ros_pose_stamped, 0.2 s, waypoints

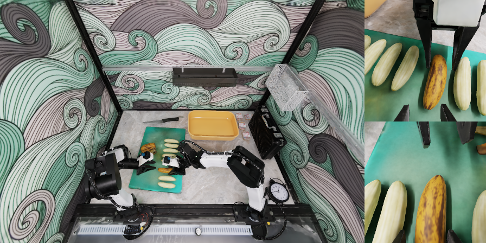R 216 131 41, -8 74 -67, 100 6 -5, 41. L 229 225 79, 15 -86 -50, -98 -18 2, 30. Camera -134 62 892, 65 0 -76, 0 -100 0
right_pose: {position: {x: 0.2162, y: 0.1306, z: 0.0410}, orientation: {x: -0.632, y: -0.659, z: -0.262, w: 0.314}}
right_gripper: {position: 0.0408}
left_pose: {position: {x: 0.2292, y: 0.2250, z: 0.0789}, orientation: {x: 0.669, y: -0.548, z: 0.380, w: 0.329}}
left_gripper: {position: 0.0302}

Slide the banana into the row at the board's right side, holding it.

right_pose: {position: {x: 0.2214, y: 0.1298, z: 0.0352}, orientation: {x: -0.638, y: -0.654, z: -0.275, w: 0.300}}
right_gripper: {position: 0.0413}
left_pose: {position: {x: 0.2218, y: 0.2202, z: 0.0706}, orientation: {x: 0.663, y: -0.563, z: 0.374, w: 0.320}}
left_gripper: {position: 0.0306}
